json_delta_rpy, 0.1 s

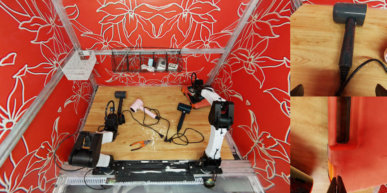R 480 -354 82, 30 -18 -94, 26 -93 27, 0. L 349 303 73, 86 12 -49, 14 -99 0, 96. Camera -137 68 877, 65 0 -76, -1 -100 -1

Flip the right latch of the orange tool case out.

{}
